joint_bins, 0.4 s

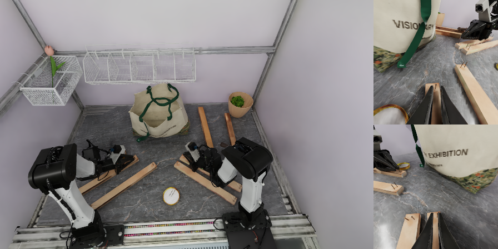R joints 29 107 19 68 -16 -6, 315 -79 58, 66 67 -33, 71 -70 0, 11. L joints 9 108 32 26 66 45, 327 204 44, 40 -86 -32, -90 -44 6, 12. Camera -135 -24 855, 63 -7 -77, -10 -99 2

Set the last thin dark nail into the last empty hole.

136 85 144 36 122 78 32 126 100 127 105 95 80 33
